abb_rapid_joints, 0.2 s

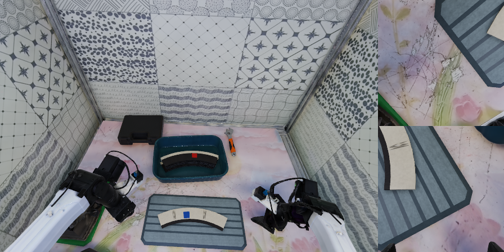R joints -17 61 40 -58 -40 -75, 205 -250 110, 30 58 -76, 89 -46 0, 79. L joints -16 62 56 -72 2 22, 188 244 145, 16 -12 -98, -62 -78 0, 78. Camera -55 14 820, 69 1 -72, 4 -100 2
T_ROB_R: MoveAbsJ [-16.8,60.7,39.5,-58.1,-39.9,-75.5], vmax, fine, tool0;
T_ROB_R: g_MoveTo 78.8;
T_ROB_L: MoveAbsJ [-16.0,62.4,56.5,-72.5,2.3,22.3], vmax, fine, tool0;
T_ROB_L: g_MoveTo 77.9;

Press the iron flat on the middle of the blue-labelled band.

T_ROB_R: MoveAbsJ [-8.5,57.8,41.6,-62.9,-36.7,-73.3], vmax, fine, tool0;
T_ROB_L: MoveAbsJ [-3.7,60.4,60.0,-78.2,4.6,29.3], vmax, fine, tool0;
T_ROB_L: g_MoveTo 78.1;
